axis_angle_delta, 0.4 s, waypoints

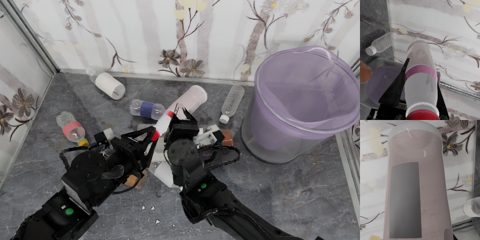R 468 30 220, 97 20 -11, -15 25 -95, 41. L 383 86 243, 84 -50 -21, 30 12 95, 29. Camera 149 -9 751, 49 5 -87, 9 -100 -1

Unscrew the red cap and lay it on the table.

right position: 0.0 0.1 0.1; rotation: 0.63 -0.22 0.75 0.5; gripper: 0.0
left position: -1.6 1.1 0.2; rotation: -0.82 0.51 0.25 10.4; gripper: 0.0
